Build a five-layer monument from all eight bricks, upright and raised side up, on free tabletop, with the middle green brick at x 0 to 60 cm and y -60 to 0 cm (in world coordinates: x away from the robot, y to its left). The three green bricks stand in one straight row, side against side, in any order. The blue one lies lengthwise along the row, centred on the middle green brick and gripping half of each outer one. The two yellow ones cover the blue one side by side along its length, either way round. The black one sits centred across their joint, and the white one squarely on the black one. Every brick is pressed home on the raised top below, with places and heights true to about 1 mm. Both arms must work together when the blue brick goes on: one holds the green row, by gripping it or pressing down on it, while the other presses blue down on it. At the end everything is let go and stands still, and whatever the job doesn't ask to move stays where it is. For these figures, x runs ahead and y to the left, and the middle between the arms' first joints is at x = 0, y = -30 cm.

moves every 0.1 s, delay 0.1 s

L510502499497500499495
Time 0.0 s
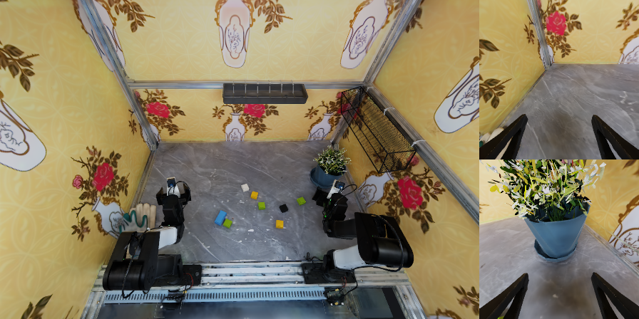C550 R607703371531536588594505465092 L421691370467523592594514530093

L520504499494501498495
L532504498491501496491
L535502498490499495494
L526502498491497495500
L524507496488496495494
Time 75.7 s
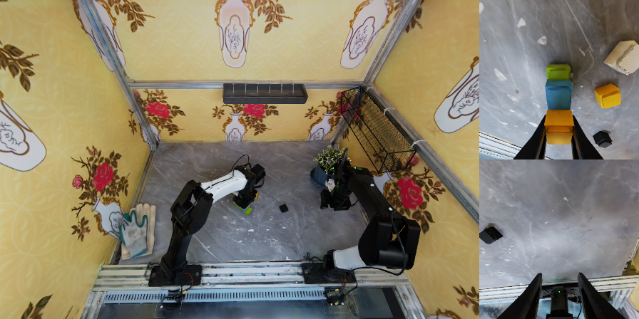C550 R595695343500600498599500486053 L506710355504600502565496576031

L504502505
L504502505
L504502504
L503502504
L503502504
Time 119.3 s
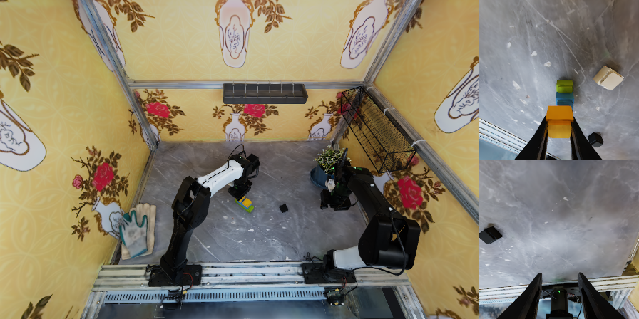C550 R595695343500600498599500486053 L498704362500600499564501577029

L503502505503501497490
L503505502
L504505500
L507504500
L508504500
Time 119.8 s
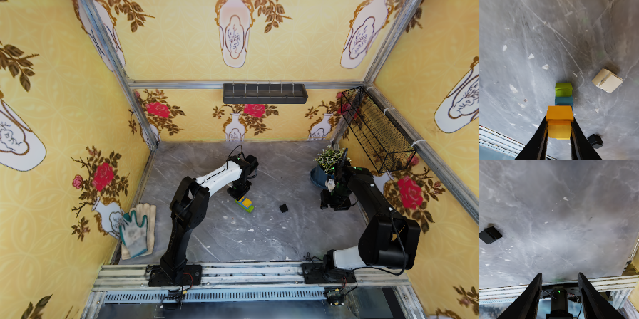C550 R595695343500600498599500486053 L499706363501600500564499576029

L505503500
L504503499
L503503499
L502503499
L502502499
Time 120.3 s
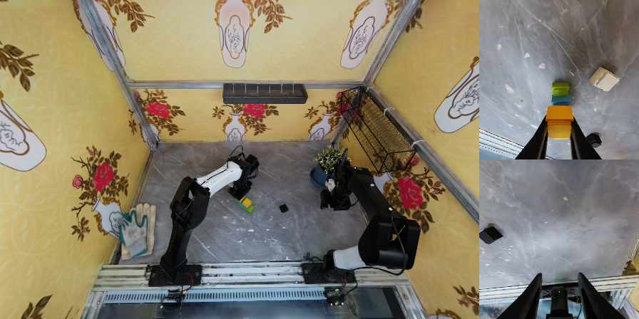C550 R595695343500600498599500486053 L500706363502600502565497576029

L502503499
L502502499
L501502499
L501502499
hold
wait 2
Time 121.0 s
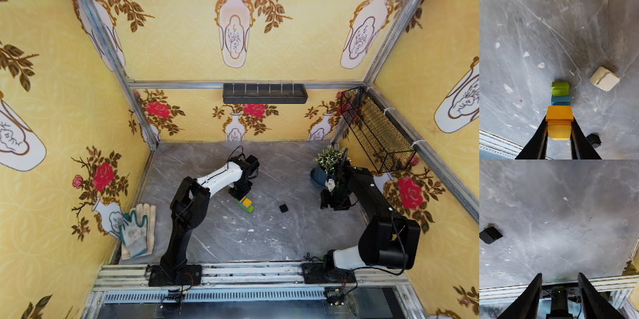C550 R595695343500600498599500486053 L500707363503600502564497577029

L501500499
L502500498
L502501498
L503501498
L502502498
L502502498
L502503498
L502503498
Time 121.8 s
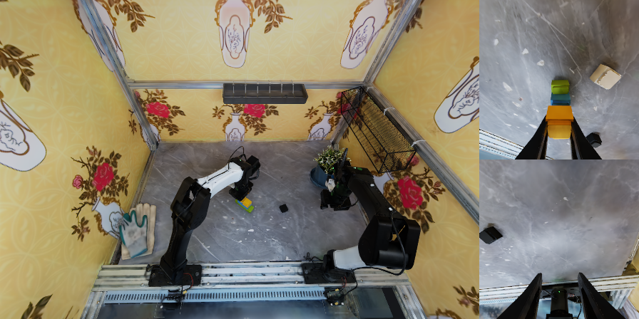C550 R595695343500600498599500486053 L501707362503600502564497576029

L501503499
L501503500
L500503500
L500504500
L500505499
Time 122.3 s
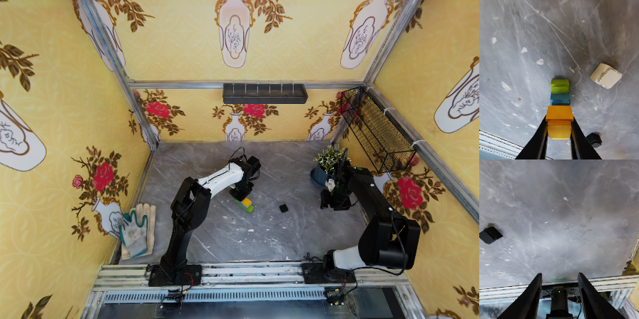C550 R595695343500600498599500486053 L502707362503600502564497576029

L500505500
L500504500
L500503500
L500503500
L500503500
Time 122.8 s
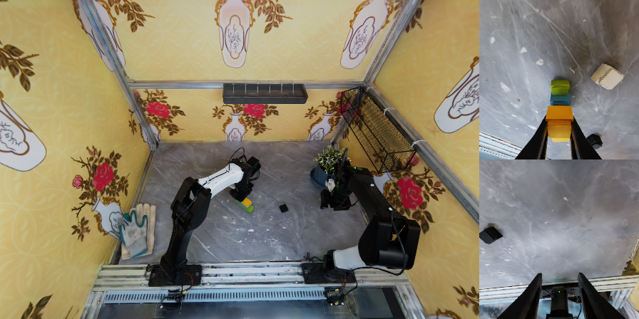C550 R595695343500600498599500486053 L502708362503600502564497576029

L500503500
L500503500
L500502500
L500502500
L500502500
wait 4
L501500501
L501500502
L502500502
L503500503
L503500504
